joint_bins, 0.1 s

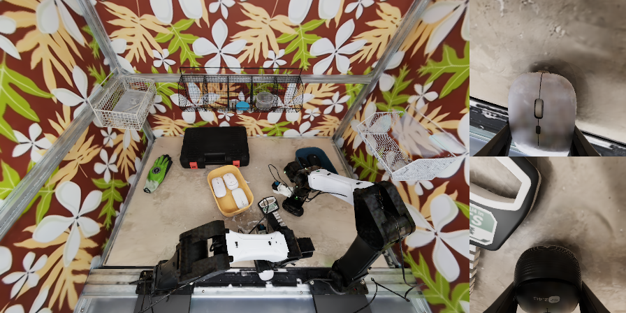R joints 19 104 63 -50 0 -33, 283 -203 28, -3 -1 -100, 79 -62 -2, 60. L joints -81 121 87 -64 0 -94, 60 -48 32, -3 14 -99, 22 -96 -14, 55. Camera -46 63 795, 63 0 -78, 0 -100 0

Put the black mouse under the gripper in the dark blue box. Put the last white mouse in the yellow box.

122 130 138 121 129 129 145 133 124 125 127 128 132 135
